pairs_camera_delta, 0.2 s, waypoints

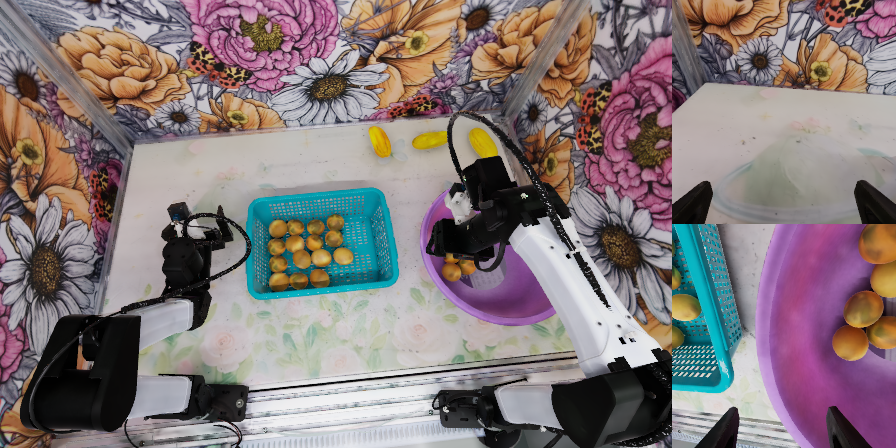R 220 54 691, -22 34 92, 97 12 19, 58. L -318 -21 793, -20 -76 61, 98 -20 7, 93. Camera 822, -1 -42 -91

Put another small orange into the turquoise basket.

R: position x=+91 y=+54 z=+39 rotation rx=+2.3 ry=+0.3 rz=+40.9 grip=+1 | L: position x=+0 y=+0 z=+0 rotation rx=+0.0 ry=-0.1 rz=-0.1
